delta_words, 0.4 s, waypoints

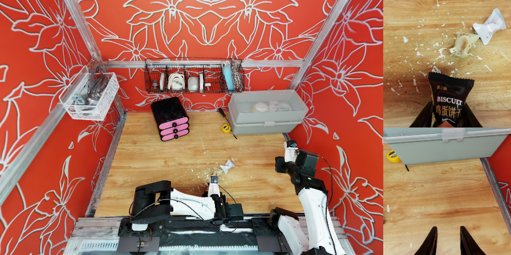R 432 713 387, 8 64 76, 99 -1 -10, 31. L 95 814 260, 2 71 70, 100 0 -4, 33. Camera 874, 0 77 64, 100 1 0

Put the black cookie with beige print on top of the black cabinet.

R right 0 close 1 L left 42 up 65 away 105 tipaway 1 ccw 4 close 1
